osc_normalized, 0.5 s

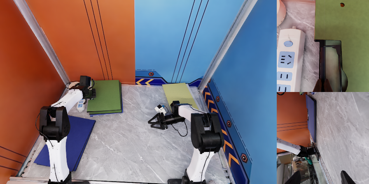R 311 -137 105, -7 94 -35, 2 -35 -94, 55. L 572 297 83, 57 13 -81, 12 -99 -8, 6. Camera -56 -40 835, 65 -2 -76, -2 -100 1

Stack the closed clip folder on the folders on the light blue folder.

[0.000, 0.000, 0.000, 0.000, 0.000, 0.000, -0.19, 0.010, -0.004, -0.108, 0.022, -0.006, 0.001, 1.00]
